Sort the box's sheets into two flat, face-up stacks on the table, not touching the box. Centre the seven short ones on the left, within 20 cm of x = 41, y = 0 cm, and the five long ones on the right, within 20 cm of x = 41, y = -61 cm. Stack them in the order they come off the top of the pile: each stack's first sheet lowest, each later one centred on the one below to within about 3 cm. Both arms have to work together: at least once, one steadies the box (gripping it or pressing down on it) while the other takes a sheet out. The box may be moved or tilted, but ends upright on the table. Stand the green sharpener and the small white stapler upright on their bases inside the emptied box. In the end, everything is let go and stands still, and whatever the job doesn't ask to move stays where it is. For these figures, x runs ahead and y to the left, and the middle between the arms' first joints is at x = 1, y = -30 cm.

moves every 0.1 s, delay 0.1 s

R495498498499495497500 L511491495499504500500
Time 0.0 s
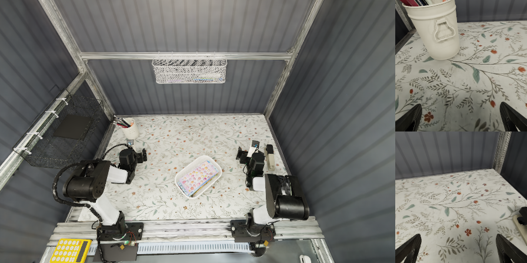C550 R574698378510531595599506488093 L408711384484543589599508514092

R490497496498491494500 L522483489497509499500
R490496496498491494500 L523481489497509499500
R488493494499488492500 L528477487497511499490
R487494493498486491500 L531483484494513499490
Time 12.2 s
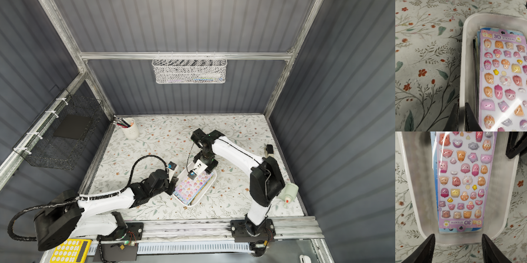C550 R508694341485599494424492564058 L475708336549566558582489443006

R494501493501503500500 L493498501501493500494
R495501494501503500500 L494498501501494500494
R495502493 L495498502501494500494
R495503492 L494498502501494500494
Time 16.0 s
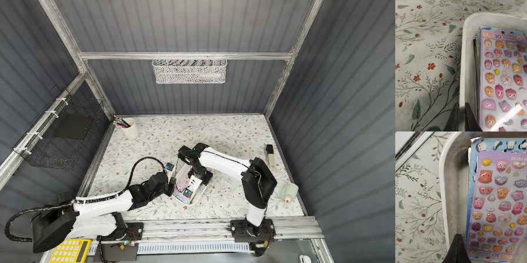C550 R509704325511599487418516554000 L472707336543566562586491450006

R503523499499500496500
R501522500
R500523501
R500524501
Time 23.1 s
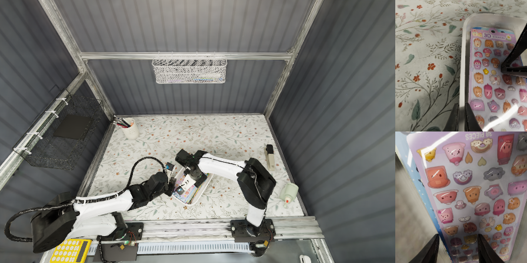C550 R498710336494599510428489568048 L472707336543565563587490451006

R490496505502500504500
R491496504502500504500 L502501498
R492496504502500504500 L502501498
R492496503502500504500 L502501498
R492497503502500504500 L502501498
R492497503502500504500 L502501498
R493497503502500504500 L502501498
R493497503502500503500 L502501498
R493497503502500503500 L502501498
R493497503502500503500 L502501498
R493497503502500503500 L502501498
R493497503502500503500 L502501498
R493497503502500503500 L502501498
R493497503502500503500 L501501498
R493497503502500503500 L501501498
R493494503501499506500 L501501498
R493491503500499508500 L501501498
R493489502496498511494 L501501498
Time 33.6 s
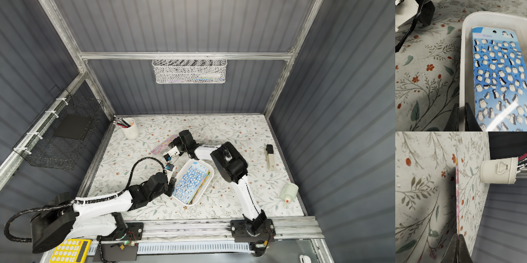C550 R457710393424548544464413534009 L473707336545565562585490449006

R498502496499501500517
R502496492500500501508
R509494485500500501509
R514489480500500502505
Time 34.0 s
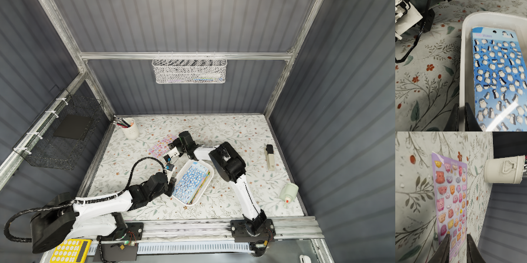C550 R459715390426552542462415537023 L473707336545565562585490449006

R515462488503500504505
R515438498505500506500
R521430499503500504500
R531437493499500500500
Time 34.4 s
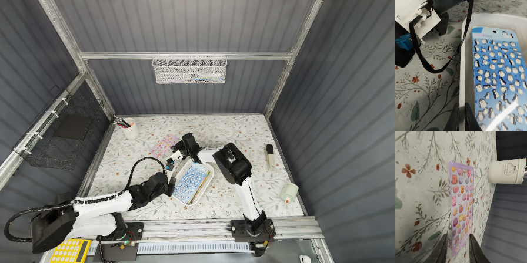C550 R465705387425550544463414536027 L473707336545565562585490449006

R539461482494499495505
R540483474489499491505
R539498469486498489500
R539502467485498489500
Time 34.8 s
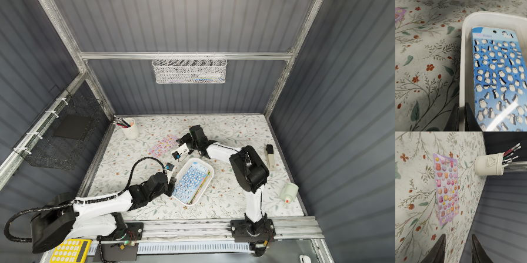C550 R477694383429556543460418541031 L473707336545565562585490449006

R540501466486498489500
R541497465486499489500
R529497473490498492500
R529497473489498492505
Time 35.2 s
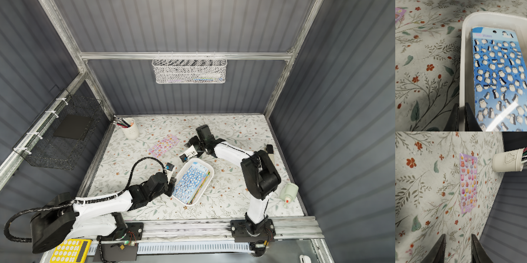C550 R489693376436568536452428550031 L473707336545565562585490449006

R532500471488498492505
R539499467486499490500
R529496472490499493500
R528496469489498492500
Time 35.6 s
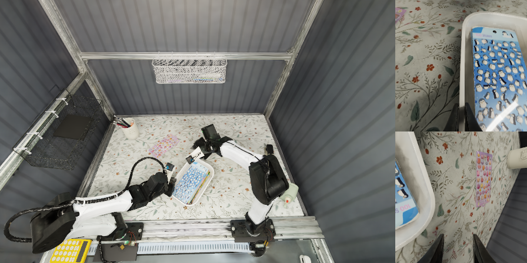C550 R499693369443577529446438558036 L473707336545565562585490449006

R530499466488498491500
R531500466488498490500
R526500460488497486506
R518503453488496482506
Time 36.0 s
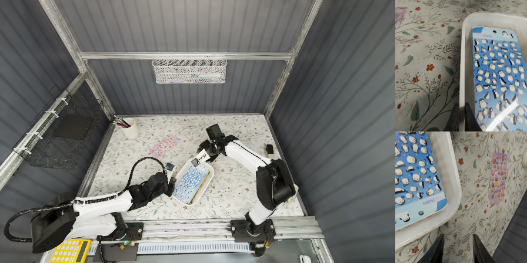C550 R506693362449583522441448562038 L473707336545565562585490449006

R509507449489495479505
R500506447490493478500
R500501461494495483500
R500500464494498483500
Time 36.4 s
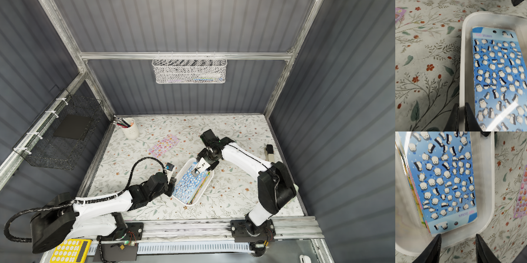C550 R505697347465593509427467560043 L473707336545565562585490449006

R500502463494499481500
R499501468494499484500
R500508469495499483505
R504514473496501483505
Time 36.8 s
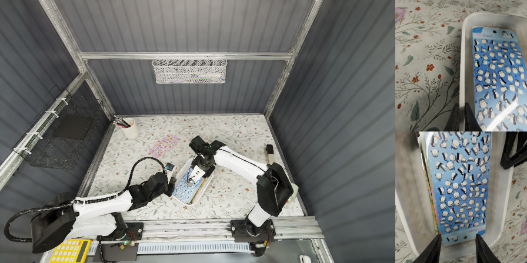C550 R503698337480598505420480557046 L473707336545565562585490449006

R504514477497501485500
R503515482500502489500
R506517490502503492500
R507520492503503493500
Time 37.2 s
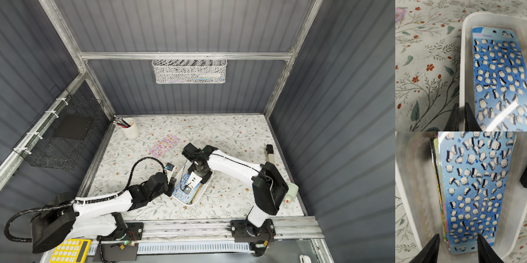C550 R502702333488599506418487556047 L473707336545565562585490449006

R504517494504503495500
R501512496504502496500
R500508498503502497500
R501507499501502498500
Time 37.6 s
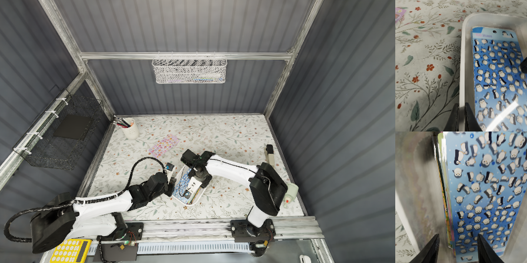C550 R503706332491599510418487556047 L473707336545565562585490449006

R501508499
R501510498
R502510498499501497500
R502511497499501497500
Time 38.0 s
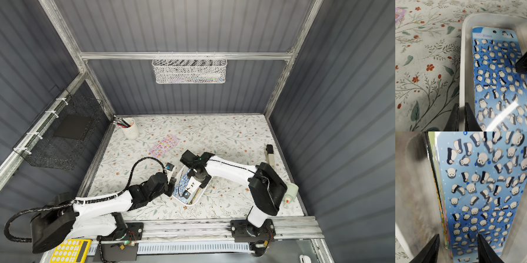C550 R502707333490599511419485556047 L473707336545565562585490449006

R503508496498501497500
R503506496498501497500
R503505496498501497500
R504505495498501497500
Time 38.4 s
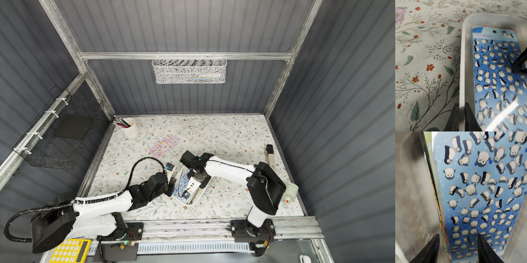C550 R502708333490599512419485557047 L473707336545565562585490449006

R504505495498501497500
R504505495498501497500
R504504495498501497500
R504503495498500497500
R503502496
R503501498
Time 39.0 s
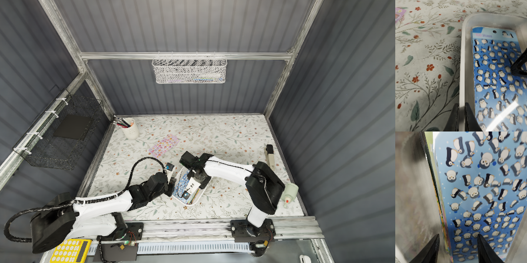C550 R502709332493599510419488557047 L473707336545565562585490449006

hold
hold
hold
hold
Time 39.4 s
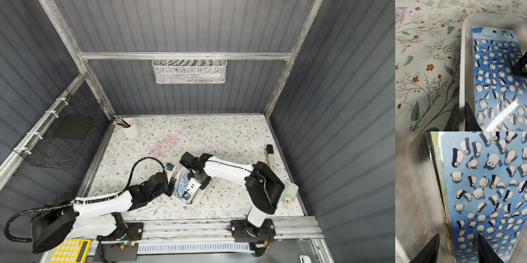C550 R503710332493599510419489557047 L473707336545565562585490449006

hold
R498499502500502501500
R496499503
R495499505500506501500
R493499507500509502500
R491496509500511502500
R489495511500512503500
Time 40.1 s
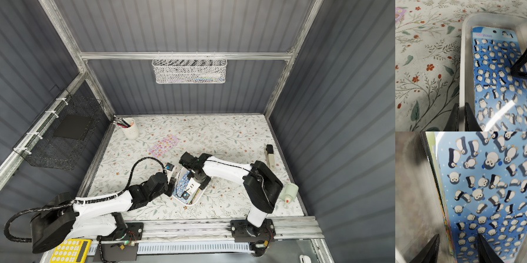C550 R502711332494599509422490562047 L473707336545565562585490449006

R488495512501509503500
R488496511501507502500
R488496510501504502500
R490495509501503502500
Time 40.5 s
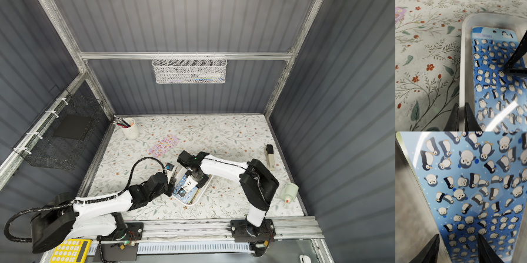C550 R500711334494599509426490567047 L473707336545565562585490449006

R491495508501502503500
R490495508502501503500
R488495510503501504500
R488495509503501504500
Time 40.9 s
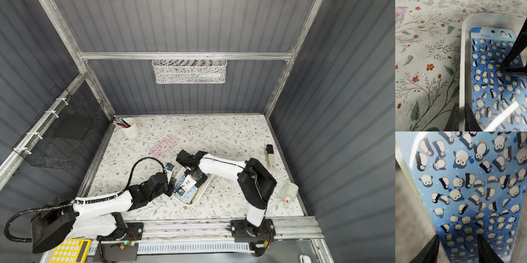C550 R499711335495599509427490567047 L473707336545565562585490449006

R489495509503501504500
R489495508502501504500
R489495508502501504500
R489495508503501504500
R489495508503501505500
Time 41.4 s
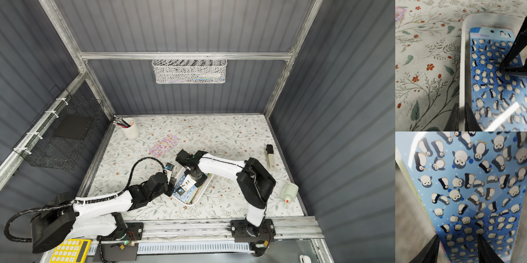C550 R499711335496600508427491567047 L473707336544565562585490449006

R490495507502501504500
R491495507502501504500
R491496507502501504500
R491496507503501505500
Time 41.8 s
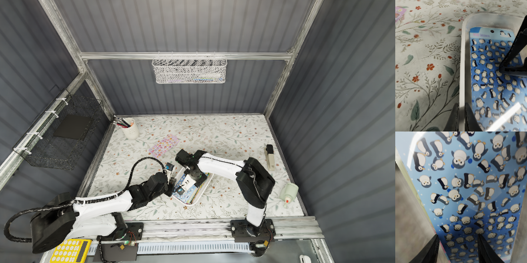C550 R499710335496600508427492568047 L472707336544565562586490449006

R491496507503501505500
R491496506503500504500
R492496506503500504500
R493496505502500504500
R493497504502500504500
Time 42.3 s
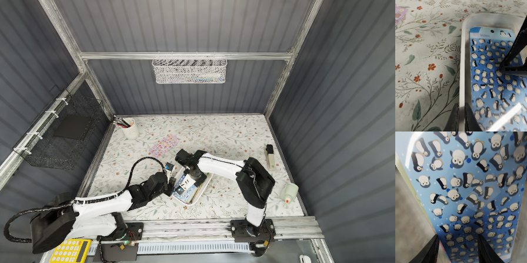C550 R498710335495599509427490568047 L472707336544565562586490450006

R494497504502500503500
R494497503501500503500
R495497503501500503500
R495497503
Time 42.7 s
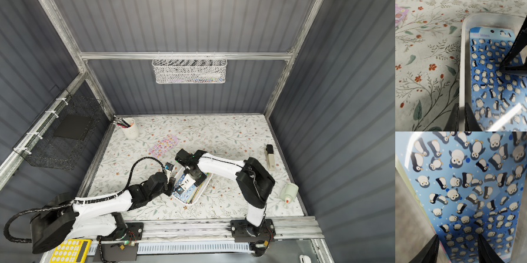C550 R498710336495599509428490568047 L472707336543565563586491450006

R495497502 L502500499
R495497502 L502500499
R496497501 L502500499
R496497501 L502500499
R496498501 L503500499
R496498501 L503500499
R496498501 L502500499
R496498501 L503500499
R497498501 L503500499
R497498501 L503500499
R497498501 L502500499
R497498501 L502500499
R497498501 L503500499
R497498500 L503500499
R497498501 L502500499
R497495500500499504500 L502500499
R496493500499499506500 L503500499
R497490500496498510494 L503500499
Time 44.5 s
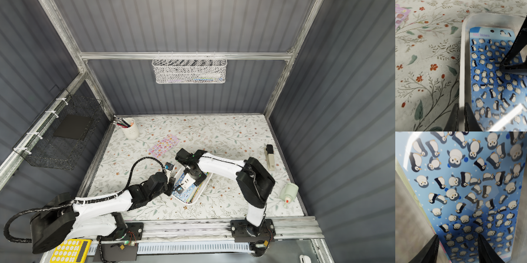C550 R498710336493599509428489569048 L471707336543565563587491451006

R497489499493497512494 L503500499
R496489498490495515492 L503500498
R495492497488494516495 L504500497
R495493496487491516494 L505500497499503499494
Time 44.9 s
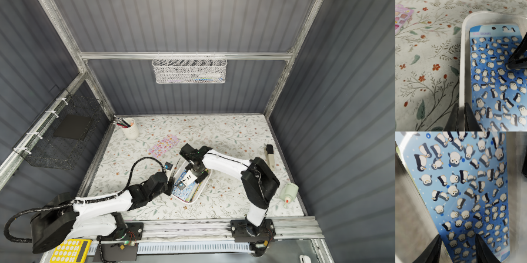C550 R498706337481598501430486570040 L471707337541565564588491453006

R494493495487490516500 L505500496499503499494
R494493494493488515495 L506500496499504499494
R494494494499487515500 L506500496499504499494
R495496494504487515500 L506500496499504499494
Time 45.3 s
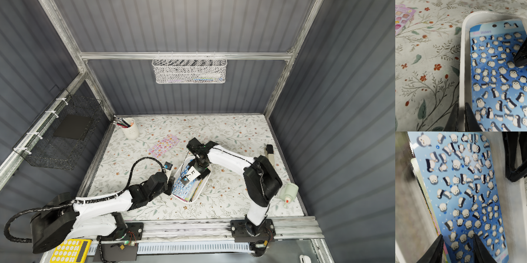C550 R497704337467594490428481567036 L470707337540565565588491454006

R495498494507487515500 L507500496499505499494
R497504495508489513500 L507500495499505499494
R507512488506490507500 L505499496499503499494
R521524476501492499495 L498498501
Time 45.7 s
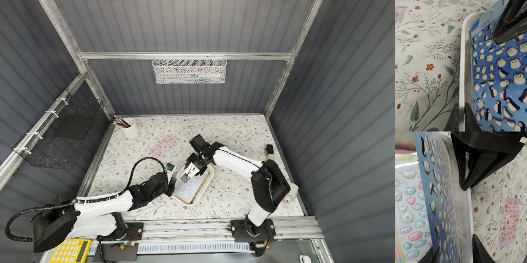C550 R488696343442582504431449552035 L473707335546565561584490447006

R526527473499493496495 L495498504500496500494
R523527479501496498494 L495498504500496500494
R521529484503499500500 L495498504500496500494
R519533488503502500495 L495498504500497500494
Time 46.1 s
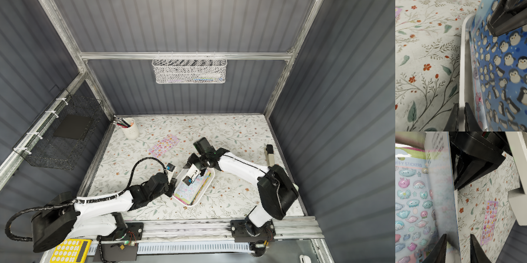C550 R487694344432572512437434541027 L473707335546565561584490447006

R516536492503503499500 L496499503
R518537490498503494482 L497499502
R521537489494503490483 L499498501
R523531487492504488480 L502498500
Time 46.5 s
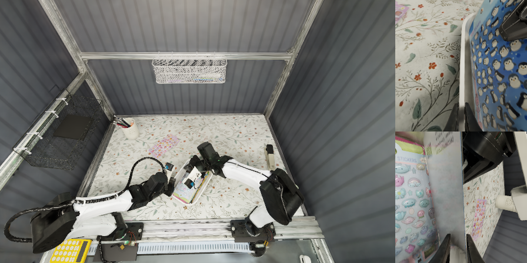C550 R487696345428567518442427536013 L470708337541566563588490453006

R521524486493503489487 L507498498501504499494
R525505483494502491492 L509498497501505499494
R524481480495500496500 L512498496501507499494
R534468476497500499500 L512498495501507499494
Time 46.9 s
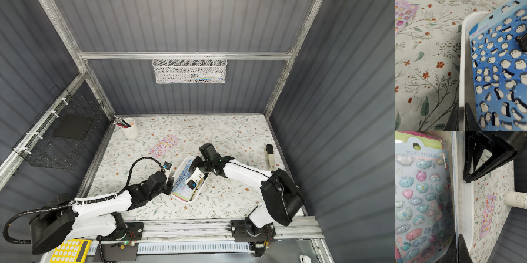C550 R492693343430569520440429536002 L470707337540565564588492453006

R541467473497500500500 L510499495500505499494
R533481476495501499499 L506501496499502498494
R521503472489498496499
R510515476486498496499 L496503502499497501494
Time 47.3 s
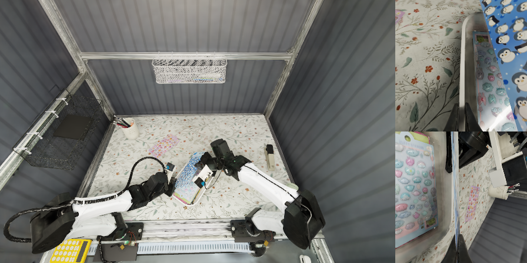C550 R500681342429564527443424531002 L474706336546564562585490448006

R508518479486498496499 L495504502499497501494
R507517479486498497499 L495502502499497501494
R507517480486499497499 L495502502
R506517480487499496499 L495502502
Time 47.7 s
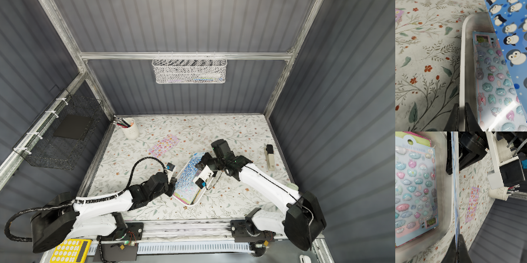C550 R500682342428565525443424532002 L473707335546565561585490448006

R506517482488499496499 L496501502
R506516483489499496499 L496501502
R506515483490498496499 L497501501
R505514484491498496499 L498500501
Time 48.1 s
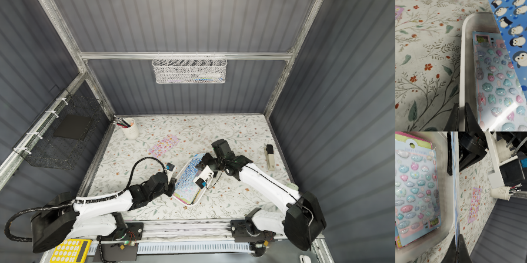C550 R500682341428566524444425536002 L473707335545565561585489449006

R504514485493498496499
R504512486494497496499
R503510490496498497499
R503507497
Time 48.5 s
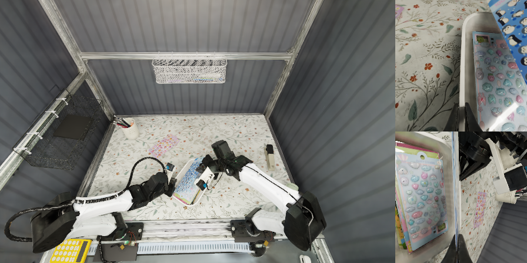C550 R499683335426566514443428539002 L473707335545565561585489449006

R508508507503504495498
R509509510504505494498
R508508511504505494498
R508506511504505495498
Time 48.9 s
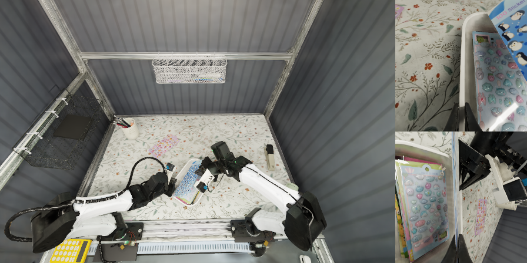C550 R500684335427567513442429540002 L473707335545566561585489449006

R507505510504504496498
R505504508503503497498
R503502506503502498498
R501500504
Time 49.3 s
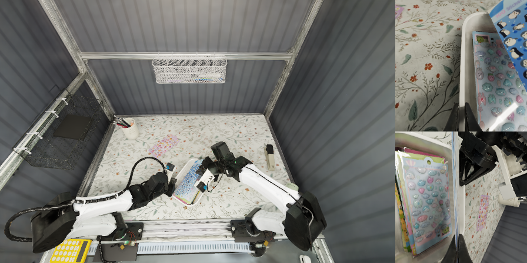C550 R501686336430569517441430540002 L473707335545565561585489449006

R500499503
R499499502
R499498501
hold
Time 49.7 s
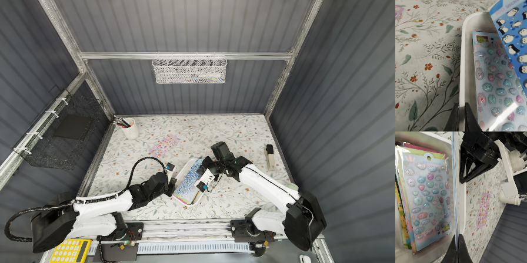C550 R501686337430569518440430539002 L473707335545565561585489449006

hold
hold
R511500510501503501498
R522501519502508502498
R523501519502508503498
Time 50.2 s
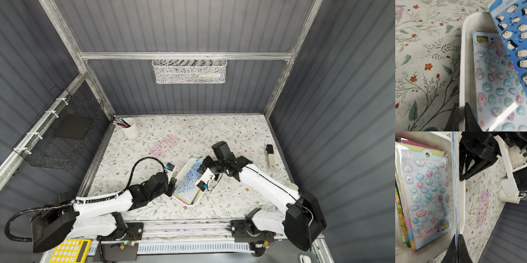C550 R506686341432569524443429542002 L473707335545565561585489449006

R523499519503507504498
R523497521504507505498
R527497524504508505498
R517497516503505504498
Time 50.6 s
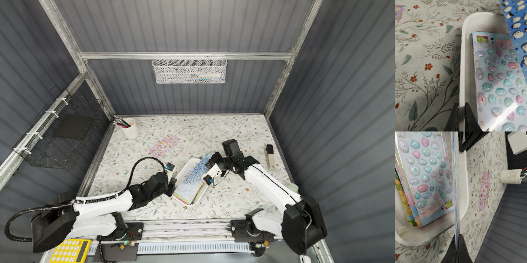C550 R515687349434567533450427546002 L473707335545565561585489449006

R516497516504504505498
R518498518504505505498
R526500524504508505498
R528503528505510505498
